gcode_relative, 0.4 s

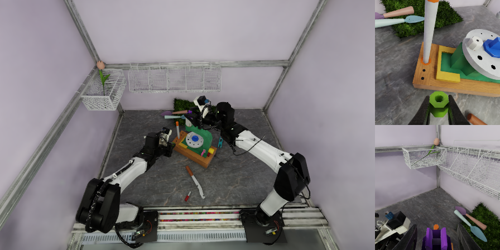R 406 40 343, 54 83 -12, 83 -55 -2, 48. L 351 141 137, 64 -50 -58, -48 -86 20, 21. Camera -113 59 888, 63 -1 -78, -2 -100 0

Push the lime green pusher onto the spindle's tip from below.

T1 G91 G1 X0.0 Y0.0 Z0.0 A0.0 B0.0 C0.0 S48.7
T2 G91 G1 X-5.8 Y-25.0 Z22.8 A-4.9 B-13.1 C-5.2 S14.3
